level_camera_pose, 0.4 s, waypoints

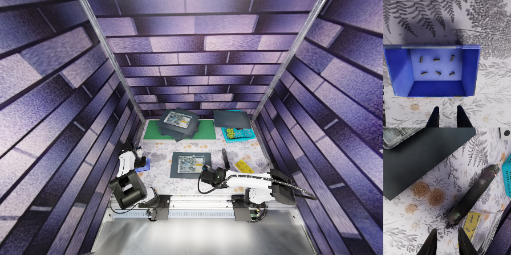R 180 823 257, 23 80 55, 44 -59 68, 26. L -376 830 313, -2 99 10, 98 0 19, 21. Camera 920, -1 78 63, 100 2 0
R545706314523580555544441568026 L406708328498599510598500519021

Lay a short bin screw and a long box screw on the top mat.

R558706318514593533552465578026
